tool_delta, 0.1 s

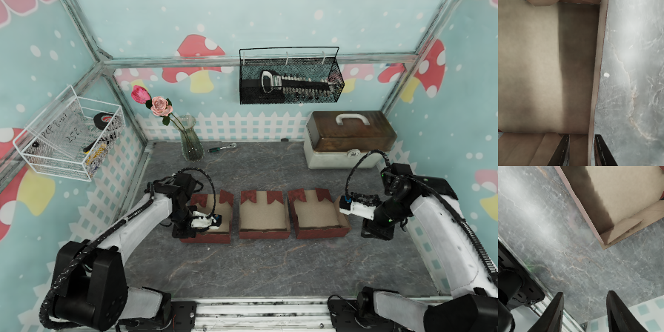R 357 631 257, -9 100 4, 49 1 87, 40. L -195 719 284, 10 100 -1, 2 -1 -100, 21. Camera 797, 0 78 62, 100 0 0

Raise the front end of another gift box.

R500500500500500500501 L500505443500501499503
